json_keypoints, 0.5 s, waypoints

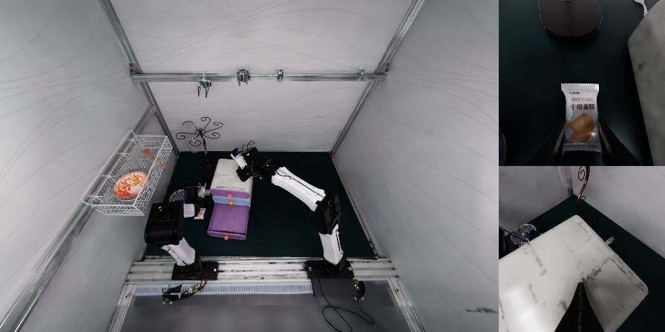R 405 108 240, 51 52 -68, 71 -70 0, 0. L 373 324 16, 68 -8 -73, -12 -99 0, 39. Camera -111 63 903, 64 -1 -77, -1 -100 0
{"right": {"points": [343.0, 45.6, 321.5, 397.6, 115.5, 240.1, 411.9, 101.5, 240.1]}, "left": {"points": [291.2, 333.1, 103.7, 369.1, 294.1, 16.0, 376.0, 353.1, 16.0]}}

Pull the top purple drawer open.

{"right": {"points": [343.4, 45.9, 314.8, 396.7, 114.4, 231.3, 411.0, 100.4, 231.3]}, "left": {"points": [293.9, 332.1, 109.5, 372.4, 276.5, 26.0, 384.1, 361.4, 24.5]}}
